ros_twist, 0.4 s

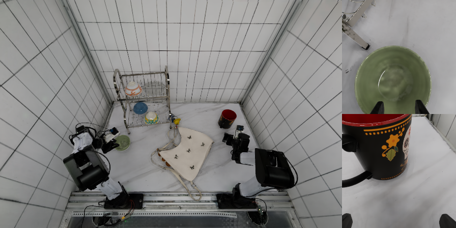R 380 -373 62, 87 -18 -45, -21 -98 -3, 92. L 296 395 101, 43 -48 -76, -79 -62 -6, 33. Camera -124 56 882, 65 -1 -76, 0 -100 1

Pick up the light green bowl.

right_twist: {linear: {x: 0.000, y: 0.000, z: 0.000}, angular: {x: 0.00, y: 0.00, z: 0.00}}
right_gripper: {position: 0.092}
left_twist: {linear: {x: -0.017, y: 0.008, z: -0.009}, angular: {x: 0.04, y: 0.06, z: -0.20}}
left_gripper: {position: 0.032}
